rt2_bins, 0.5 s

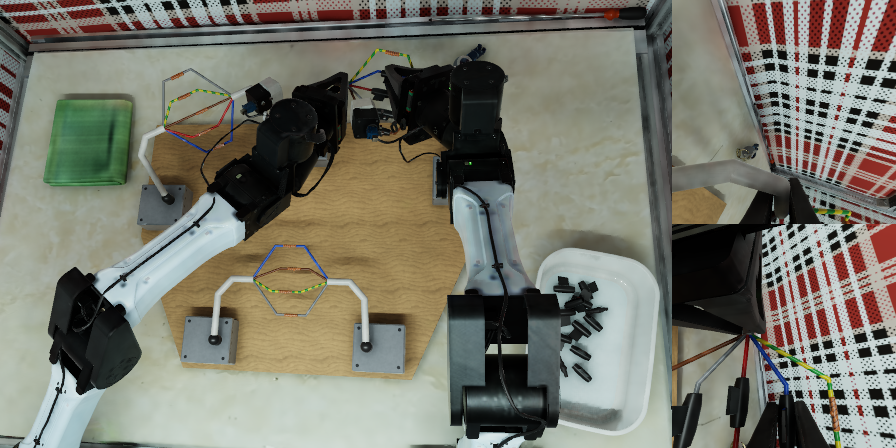R 544 -212 184, 75 58 -33, 51 -17 84, 10. L 555 -134 154, 86 -37 -35, 33 -11 94, 10. Camera 123 -238 942, 26 14 -95, 0 -99 -14

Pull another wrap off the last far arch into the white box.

0 118 128 133 157 116 177 255 128 128 128 128 128 128 255
